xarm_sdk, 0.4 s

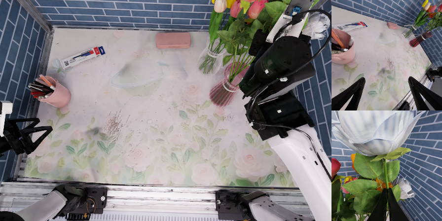R 445 -281 416, 85 -53 -1, -51 -82 24, 4. L 236 380 196, 59 -59 -54, -35 -80 49, 92. Camera 146 -9 747, 26 0 -96, 3 -100 1
right.set_servo_cartesian([444.9, -280.7, 415.9, 93.2, -75.8, 54.6])
right.set_gripper_position(39)
left.set_servo_cartesian([236.0, 379.8, 195.6, 137.9, -42.8, 7.9])
left.set_gripper_position(850)

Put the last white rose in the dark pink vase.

right.set_servo_cartesian([437.7, -265.8, 358.9, 83.7, -79.1, 63.4])
right.set_gripper_position(0)
left.set_servo_cartesian([236.2, 380.0, 195.8, 137.9, -42.8, 7.9])
